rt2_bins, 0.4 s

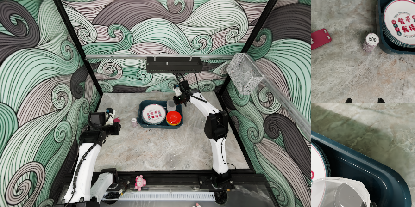R 532 -106 132, 46 27 -84, 37 -92 -9, 6. L 260 284 214, 64 -19 -74, -8 -98 18, 29. Camera -125 53 884, 65 0 -76, 0 -100 0

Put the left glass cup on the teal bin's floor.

0 128 127 109 128 128 127 255 128 128 128 128 128 128 174
